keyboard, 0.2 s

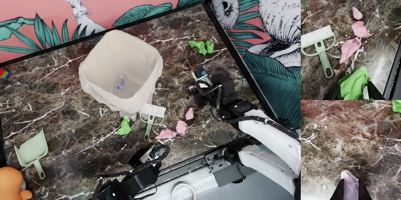R 193 692 250, -33 75 57, 87 0 50, 20. L 14 676 -8, 44 72 54, 77 1 -63, 42. Camera 750, 0 96 28, 100 0 0

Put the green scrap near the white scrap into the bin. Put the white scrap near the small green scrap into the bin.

R> x5 L> x6
